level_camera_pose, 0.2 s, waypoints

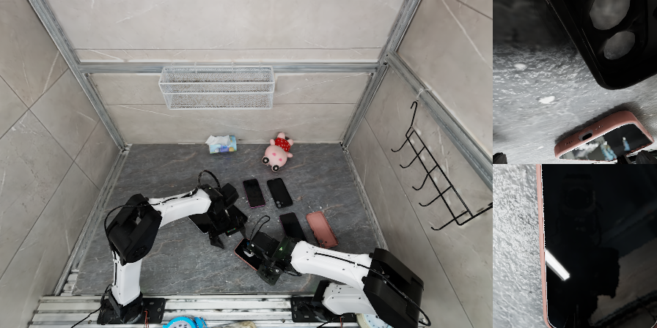R 77 864 232, -13 99 9, 60 1 80, 0. L -48 853 335, 36 88 -31, 91 -26 33, 87. Camera 888, 0 77 64, 100 0 0
R519716308487599509560501580000 L488713334536588469591474533087

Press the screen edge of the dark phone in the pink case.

R522719307492599507561499579000 L490713335535589471577490563088
